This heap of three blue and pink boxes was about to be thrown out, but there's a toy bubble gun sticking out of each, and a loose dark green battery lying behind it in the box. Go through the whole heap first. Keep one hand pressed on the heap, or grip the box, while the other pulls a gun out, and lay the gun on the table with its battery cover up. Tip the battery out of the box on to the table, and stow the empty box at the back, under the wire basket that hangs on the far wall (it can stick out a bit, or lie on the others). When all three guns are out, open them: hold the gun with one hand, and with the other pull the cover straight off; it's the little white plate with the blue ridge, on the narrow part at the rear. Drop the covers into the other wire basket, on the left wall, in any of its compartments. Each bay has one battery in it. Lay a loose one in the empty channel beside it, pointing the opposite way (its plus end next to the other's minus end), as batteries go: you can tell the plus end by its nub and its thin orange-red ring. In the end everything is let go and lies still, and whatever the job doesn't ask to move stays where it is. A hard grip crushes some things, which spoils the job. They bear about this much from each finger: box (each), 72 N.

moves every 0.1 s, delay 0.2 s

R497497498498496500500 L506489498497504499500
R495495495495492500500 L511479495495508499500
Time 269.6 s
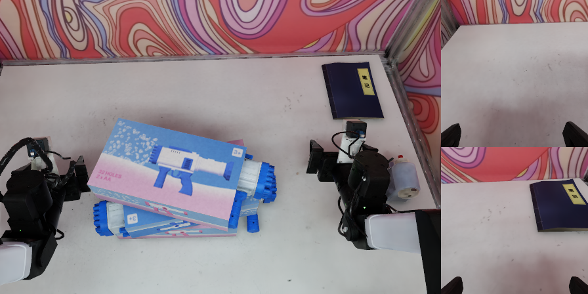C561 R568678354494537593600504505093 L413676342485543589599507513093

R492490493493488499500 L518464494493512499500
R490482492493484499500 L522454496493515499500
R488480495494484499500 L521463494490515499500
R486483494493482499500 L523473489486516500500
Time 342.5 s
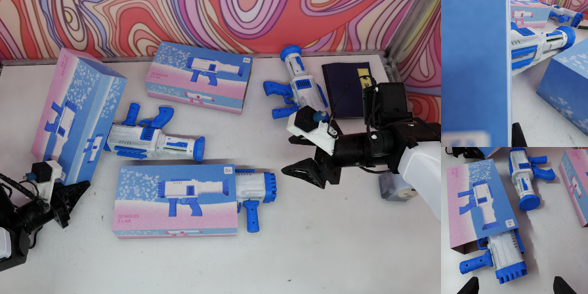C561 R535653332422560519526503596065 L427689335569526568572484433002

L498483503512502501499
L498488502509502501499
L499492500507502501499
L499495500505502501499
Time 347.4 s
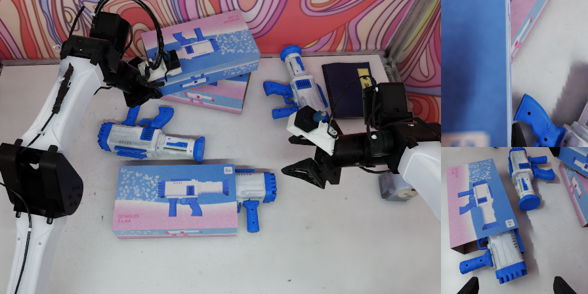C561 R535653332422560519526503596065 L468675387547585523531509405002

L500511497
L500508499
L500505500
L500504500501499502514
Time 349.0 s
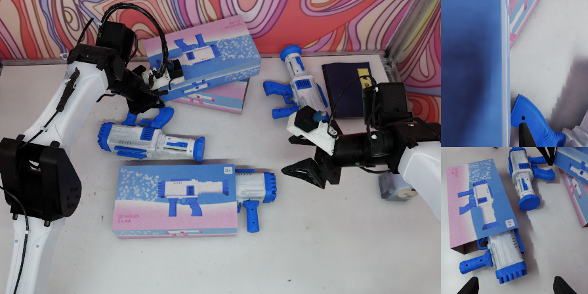C561 R535653332422560519526503596065 L469681385545587521530508405017

L500497501
hold
hold
hold
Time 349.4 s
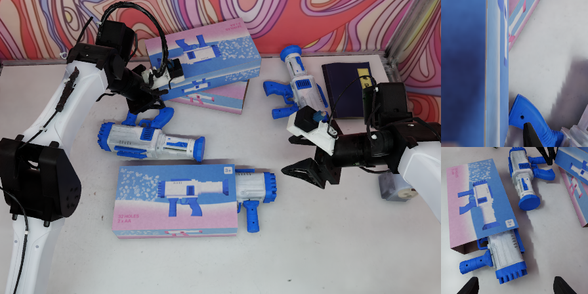C561 R535653332422560519526503596065 L469680385545587522530508405021

hold
hold
L500502499
L500503499
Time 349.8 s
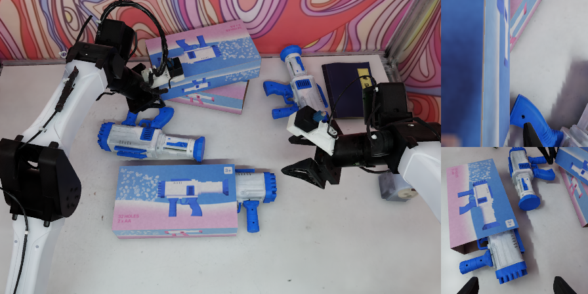C561 R535653332422560519526503596065 L469679385545586522530508405021

L500503499
L501503499
L500503499
L500503499
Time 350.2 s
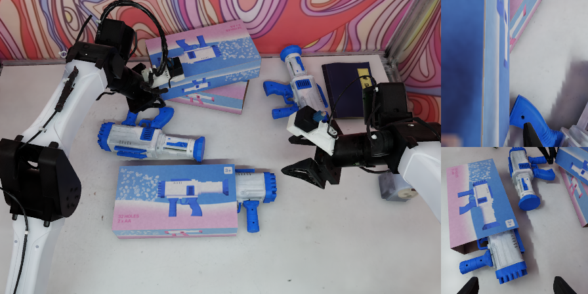C561 R535653332422560519526503596065 L469679385546586522530508405021

L500503500
L500503500
L500503500
L500502500
L500502500
L500502500
L500502500
L500502500
L500502500
L499502500
hold
L500502500
L500502500
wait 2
R501505500499497496500 L487499494
R502510499498495492500 L473496488
R502511500497494491500 L470492487500499500500
R503515501497493488500 L476476483504496499500
R503517499497491486500 L488464479507494498500
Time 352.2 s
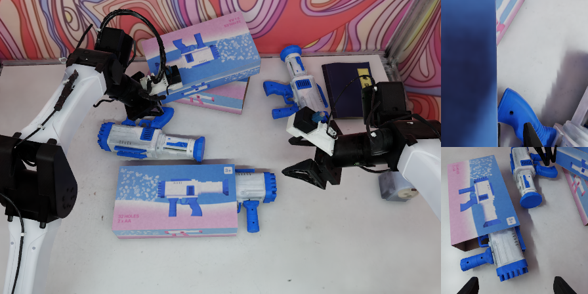C561 R535654332424562517524503597065 L466684381545588516530502405021

R504520498496490484500 L497461468507493498500
R504515498497493488500 L502463483509494498500
R504516497497493487528 L503471481507493499500
R505517496497492486528 L503478479505491500500
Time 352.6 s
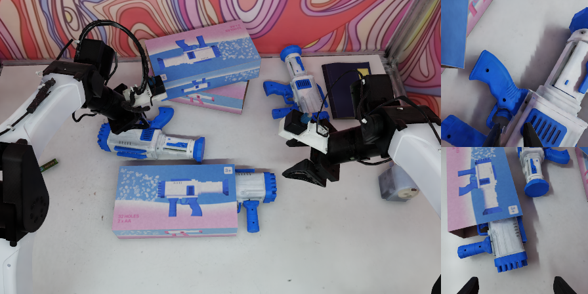C561 R536659332430571510517503598065 L460680370545588517535500407021

R505518498497491484516 L501483466502489500500
R505516499498493487500 L501480478504491501500
R506516498498493487500 L501475480506490500540
R506517498498492486500 L501476479506489500540
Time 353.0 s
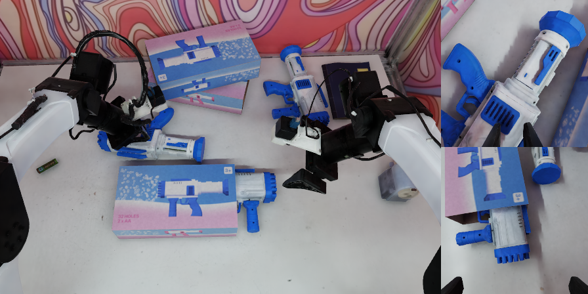C561 R536663332438578504510503599092 L461677359545587519541498409021

R505518499498491485500 L499481467503488501525
R505515498498492487500 L500482477503490501500
R504517497498493488500 L500481479504490500500
R503519498498494489500 L499483476504488500500
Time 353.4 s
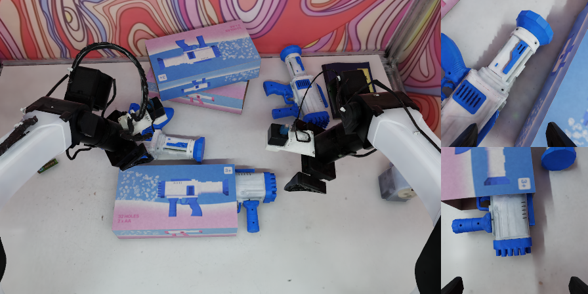C561 R537667332447585499503503600092 L463673348544587522548498412064

R501522499498494488500 L498485465502487501500
R501518500499495490500 L499484476503489501500
R500517501500496493500 L500482478504489500500
R499517502500498495500 L498485476503488500500
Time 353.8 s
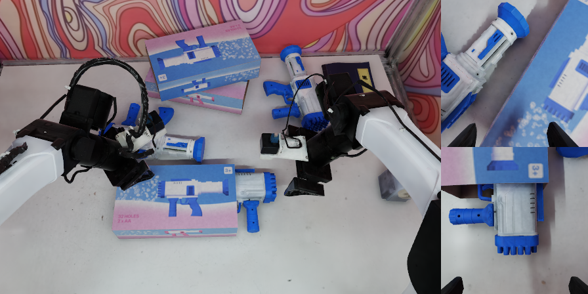C561 R536672331455589495498505600092 L464670337542587525555498416064

R497520501499498496500 L497489467501487501500
R498520498498499496500 L498487477502490501500
R500516497498499497500 L499492482502490501500
R502511497498500497500 L498500484501489501500
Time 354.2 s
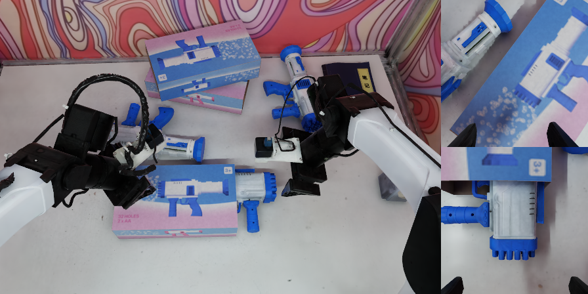C561 R535675332458591495495503600092 L465666327541587529561497421064

R502508498498500497500 L497505483500489502500
R502508497497500497500 L499500487502491501500
R502508496497500497500 L499495496504492500500
R502507497497500498500 L498498503505493500500
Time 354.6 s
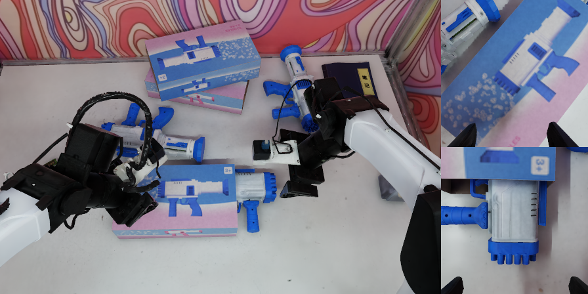C561 R535676332459591496494502600092 L466667319539588529566496425065

R501505497 L499501507504495501500
R501503497 L499503509504496501500
R501501498 L501504509504497501500
L501507509504497501500
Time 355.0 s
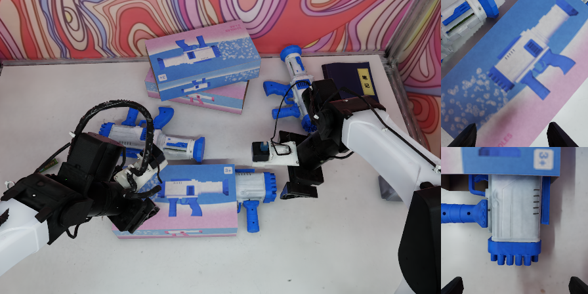C561 R535678332460592494494504600092 L467668318538587530568495427065

L501509508503497502500
L500507508503497502500
L499503508503497502500
L498501507503497502500
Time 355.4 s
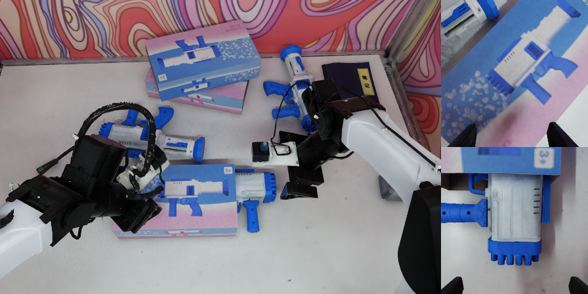C561 R535678331461592494494504600092 L467670318539587531569496428065

L497501507503498502500
L498501506503498502500
L498501506503498502500
L498501505502498502500
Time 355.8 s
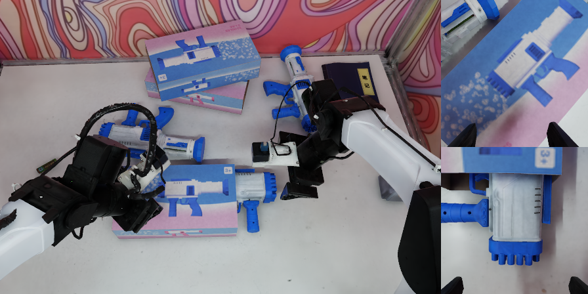C561 R535678331461592494494504600092 L468670319538587532569496428065

L498501503
L499501502
hold
hold
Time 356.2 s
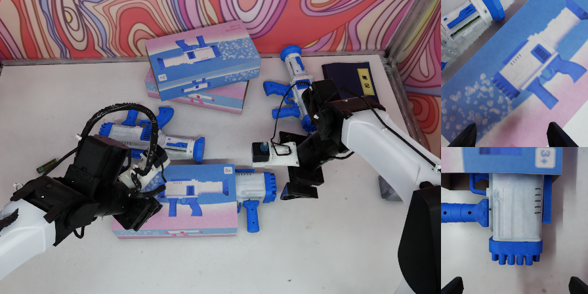C561 R535678331461592494494504600092 L467670320536587534570499429065

hold
hold
R495509500500501496500 L505508505
R491518500500501492500 L510516512
R487525500501501491500 L512520514
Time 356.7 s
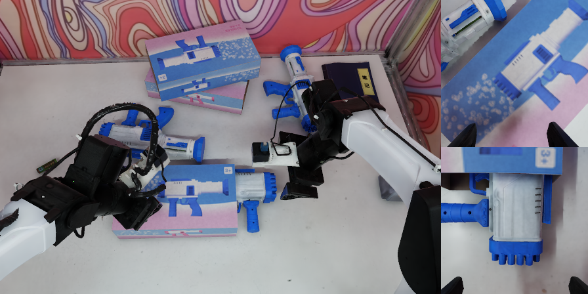C561 R535678331461592494494504600092 L467670320536587535571499429065

R487527503502501491500 L513519515
R490523507503502494500 L509511511503500498500
R492520510504502496500 L506506508503500498500
R494512510504502498500 L503502505503500498500
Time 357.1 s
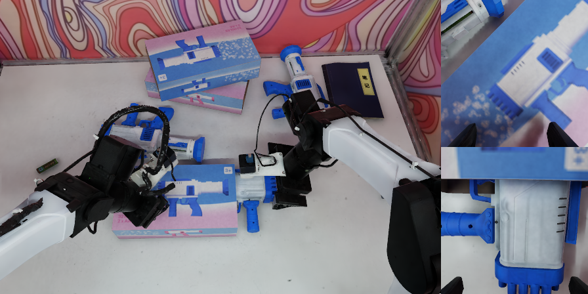C561 R531686328468594490494508599092 L470678323535588532570498429065

R494510508504502499500 L502503504
R493509507504501499500 L501504502
R493509506503500499500 L500506501
R495507506 L500506501
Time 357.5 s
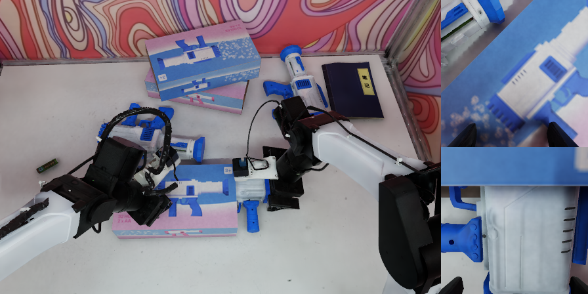C561 R530691329470595492496508600092 L471679325536587535570499429065

R497504506 L500508501
R498501506503500500500 L500511501
R498500506503500500500 L500514500
R499500505 L500517501
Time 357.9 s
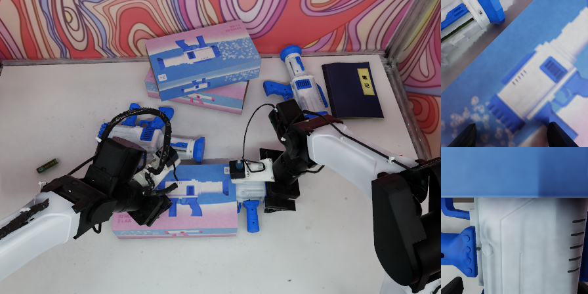C561 R528693329471595492496508600092 L471679325537586535570499429065

R499499504 L500517501
R499499503 L500517500
R499500502 L500517500
R499499501501500500460 L500517500
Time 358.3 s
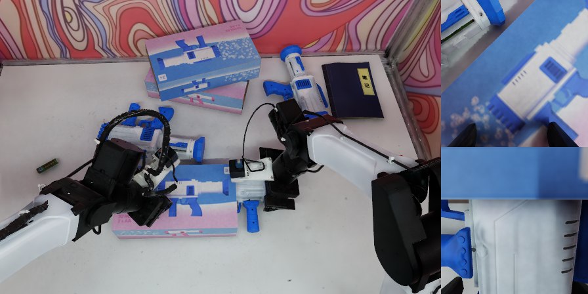C561 R528693330470595493496506600092 L471679325537586536570499429065

R500499501501500500460 L500517500
R500499500500500500460 L500517500
R500499499500500500460 L500517500
R501499499500500500460 L500517500
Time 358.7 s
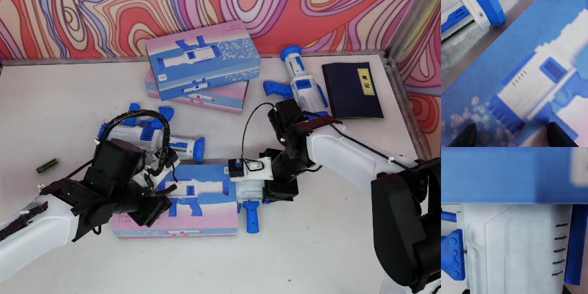C561 R528693331471595494496505600058 L471679325537585536570499429065

R501499499500500500460 L500517500
L499517500
L499517500497500502500
L498517499497500502500
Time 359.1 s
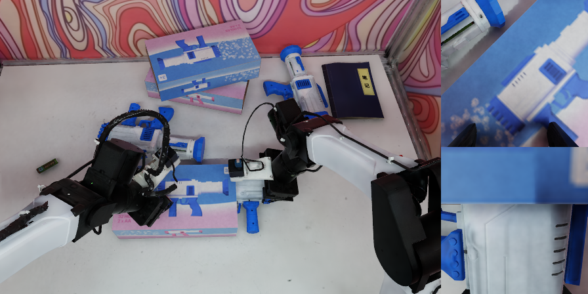C561 R528693331471595494496505600058 L471679325538585537570499429065

L498517499497500502500
L498517499497500502500
L498517499497500502500
L498517499497500502500
L498517499497500502500
R504498500 L498517499497500502500
R508497500 L498517499497500502500
R522497500 L498517499497500502500
R536496499500500501490 L498517499497500502500
R537496499 L498517499497500502500
R543494499 L498517499497500502500
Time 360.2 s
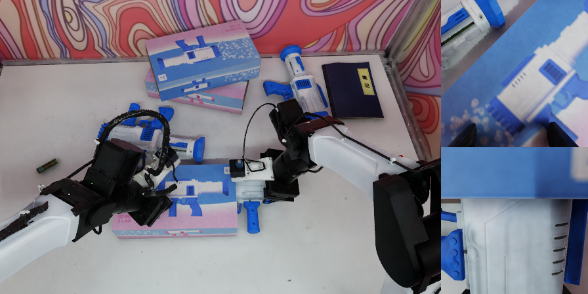C561 R529693331469595495497504600058 L471679325538585537570499429065

R542493499 L498517499497500502500
R541491499 L498517499497500502500
R544486499500498498490 L498517499497500502500
R544481500501498496490 L498517499497500502500
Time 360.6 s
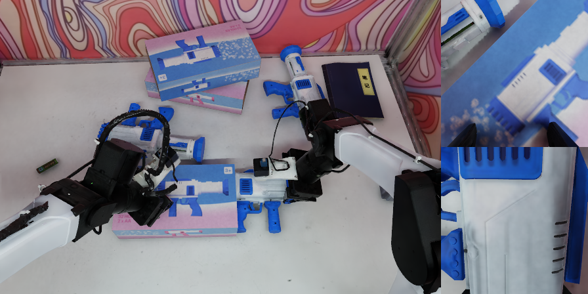C561 R542693331469595494497505600058 L471679325538585537570499429065

R539478501501497496490 L498517499497500502500
R539472503502497494490 L498517499497500502500
R540467506504496493490 L498517499497500502500
R537466507504497493490 L498517499497500502500
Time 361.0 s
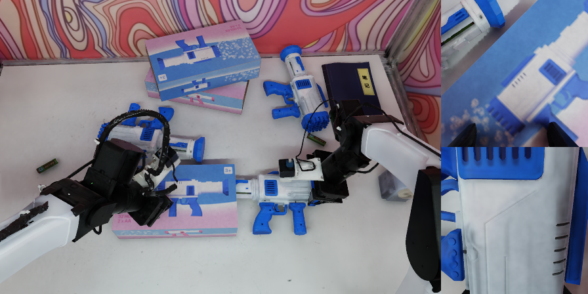C561 R555692329472596491499509600058 L471679325538585537570499429065

R534458507504497495490 L498517499497500502500
R528451506504497497490 L498517499497500502500
R522449505504497499490 L498517499497500502500
R510445496504498501490 L498517499497500502500
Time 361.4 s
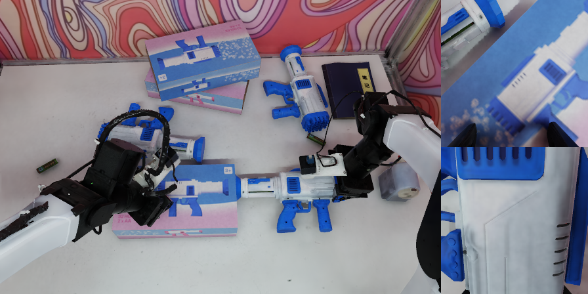C561 R568687330481598491499509600058 L471679325538585537570499429065

R500443485503498503490 L498517499497500502500
R493441477502498505490 L498517499497500502500
R492451482502499505490 L498517499497500502500
R483457481503500506490 L498506499497499502500
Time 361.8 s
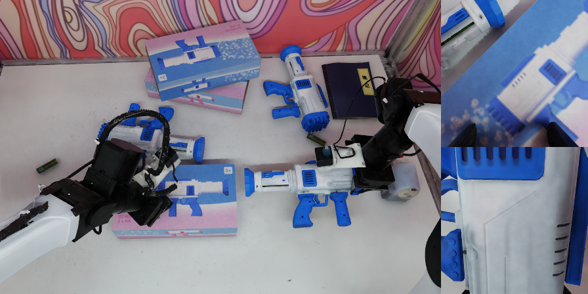C561 R573676329484598492498508600058 L471679325538585537570499429065

R475463479503501506490 L498494500497499502500
R467463474503502506490 L497483500497499502500
R470470478502502507490 L497483500497499502500
R465477479501504507490 L488479506498496502500
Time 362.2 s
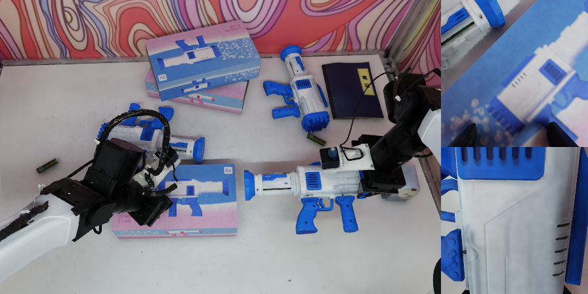C561 R571666323484599494498506600058 L471679325538585536570499429065

R460484483500505508490 L477477511497492503500
R453487483501506508490 L470473515497488503500
R459486489502505508490 L473475513498489503500
R459485491503507509490 L471481512497489503500
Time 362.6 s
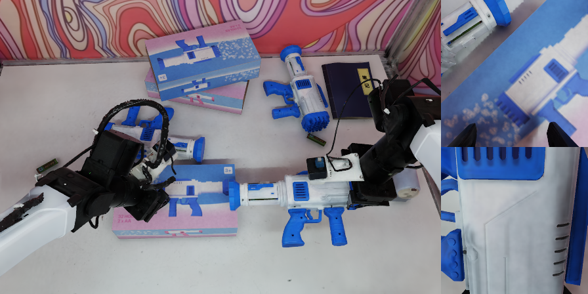C561 R562663315484599493499507600058 L469675327534587535573498432065

R457485493504508510490 L468486512495488503500
R450487490504508510490 L462486517495485503500
R456486493504506510490 L469488515496488503500
R456486495504507510490 L470492513494488503500
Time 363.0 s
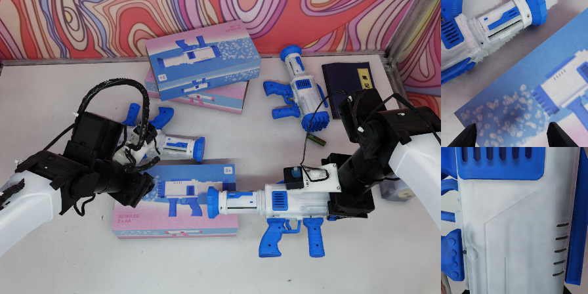C561 R552662310484598493502508600058 L460670332528589536581499441065

R454486495504508511490 L468493512493487503500
R449486493505508511490 L462491516493485503500
R456485496505506511490 L469491512495488503500
R456484497505507511490 L469491511494488503500
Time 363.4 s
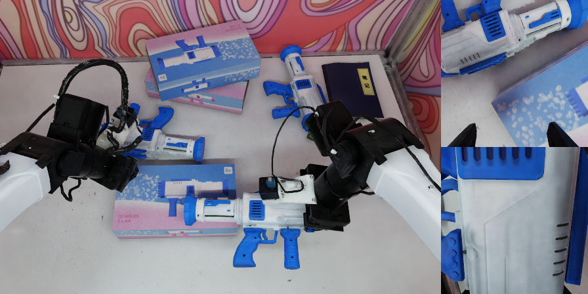C561 R541663305483598492505509600058 L450669337521591536588498452065

R453484498505508511490 L468491511493487502500
R446485496506508512490 L462491516492485502500
R454484499506506511490 L468492511494487502500
R455485500506507511490 L469493509493488502500
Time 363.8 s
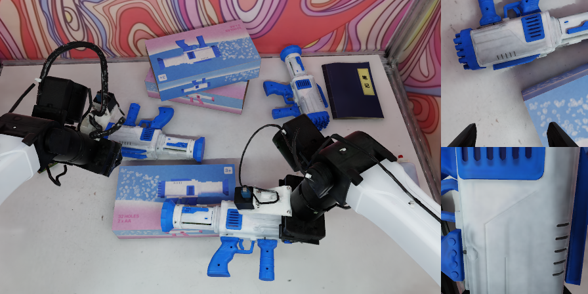C561 R531663300482598493508508599058 L441667343515593534593498464065

R452484501506508511490 L468493508492487502500
R445484500507508512490 L463491513492485501500
R450484503506506512490 L468493508493487501500
R448484505506507512490 L470493505493488501500
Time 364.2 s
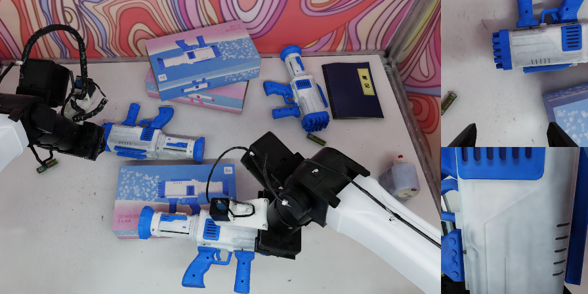C561 R521663294482598494511508599058 L431665348509594531597498477065

R445483507506507512490 L472493504492489501500
R437480506508507514490 L469492509492487501500
R441477507508505515490 L472494505493489501500
R440476507508506516490 L475496500493490501500
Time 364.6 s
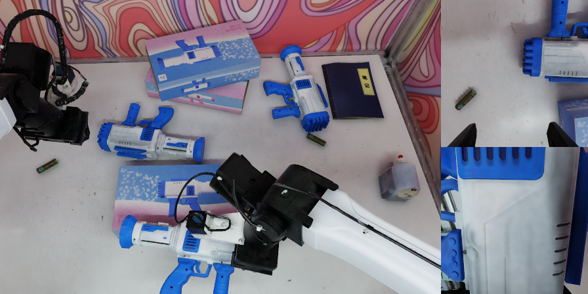C561 R512665289483598494515508599058 L422664353505596528599498489065

R438476507507507516490 L479496498493491500500
R432476505508508516490 L478494501493491500500
R438476505507506516490 L481495500494493500500
R437476504507506516490 L484496497494494500500
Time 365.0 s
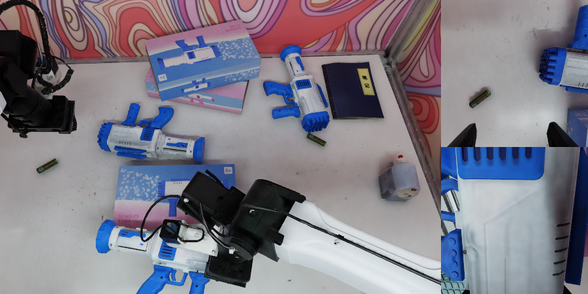C561 R502665285482598497518507598058 L415663357502597525600498499065

R436476504507506517490 L487497494494495500500
R430476503507507517490 L487496496495495500500
R437476504507505517490 L489496496496495500500
R436481506507505517490 L491497494496496500500
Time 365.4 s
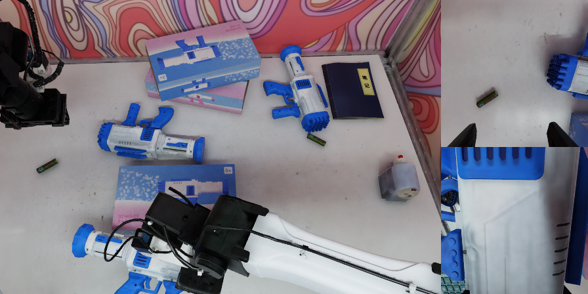C561 R491666282482598499522505597058 L411662359501597523600498504065

R435487509507506517490 L493497493496498500500
R429492510507506518490 L494497494497498500500
R437489512506505518490 L494497495497498500500
R441493515506504519490 L495498495497499500500
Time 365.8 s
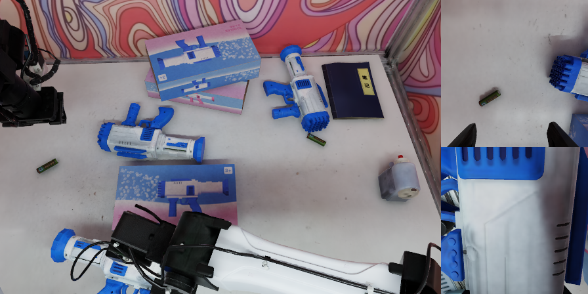C561 R482668279481598500524504597058 L410662359501598522600498507065

R444497520506503519490 L495498495
R441504523507503519490 L497500496
R446499521507502518490 L499500497
R449502522506502517490
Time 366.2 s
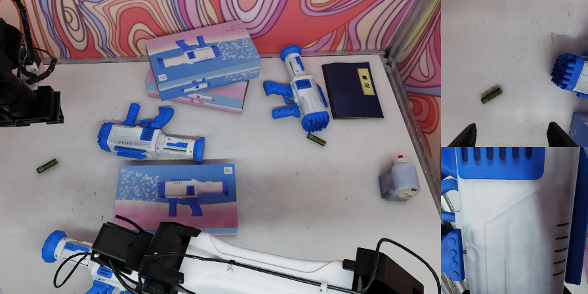C561 R474676279481598501527504596058 L409661358501598520600498508065

R452500522506502517490
R452501523506502517490
R456502521505502514490
R460498519504501513490
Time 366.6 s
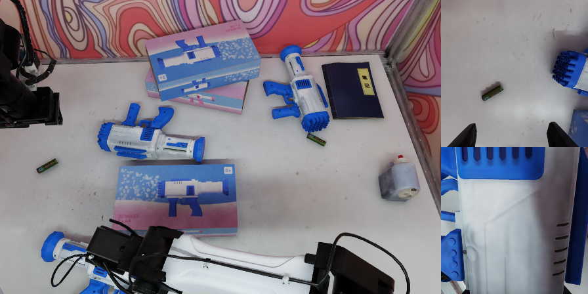C561 R469686281481598502528503596058 L408661357501598519600498508065

R464496517504501511490
R468495515503501510490
R472492513503501509490
R475490512503501509490
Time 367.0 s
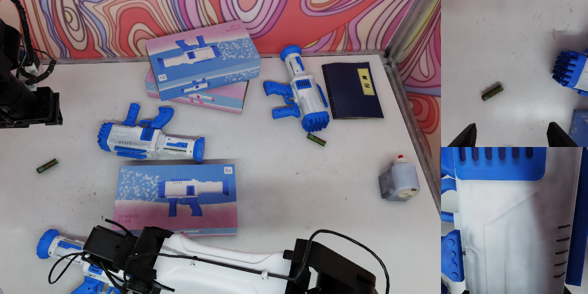C561 R465690283480598503528503596058 L408662357501598519600498508065

R476489512503501509490
R476489512503501509490
R476489512503501509490
R478489511503501509490
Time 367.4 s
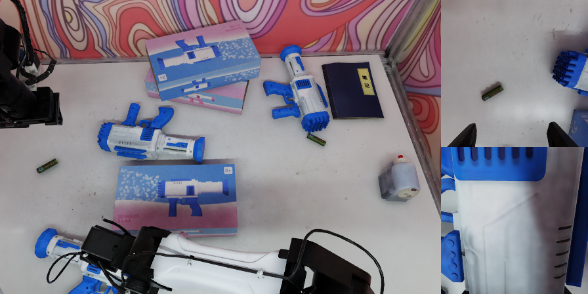C561 R464691283480598503528503596058 L408662357501598519600498508065

R482491508503501508490
R484493506502500508490
R486496504502500507490
R488500503502500506490
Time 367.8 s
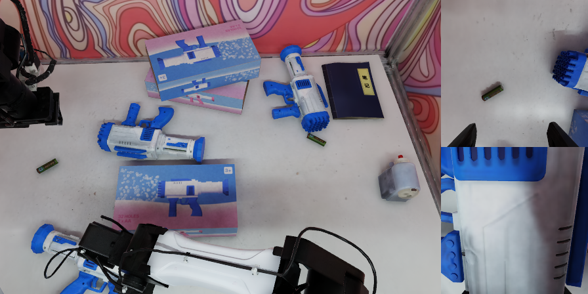C561 R462691285477597504529503596058 L408662357501598519600498508065

R491503502501500504490
R493505501501500504490
R495504501501500503529
R496501500501500503529
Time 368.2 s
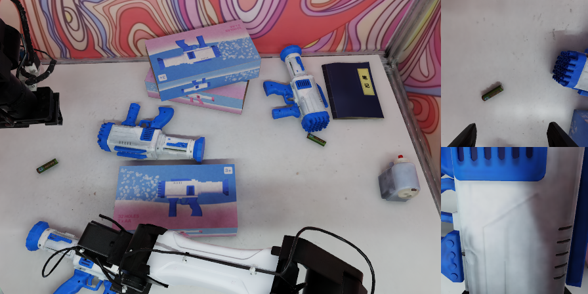C561 R460692286475597505529503596058 L408661357501598519600498508065

R497500500501500502525
R504503497
R504503497
R504503497
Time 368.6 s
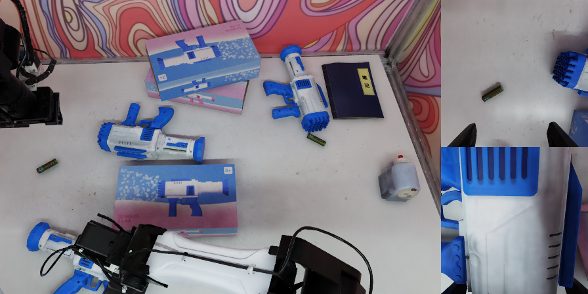C561 R458692286471596506529503596086 L408661357501598519600498508065

R504503497
R504503497
R504503497
R504503498
R504502498
R504501499
R504500499
R504500499
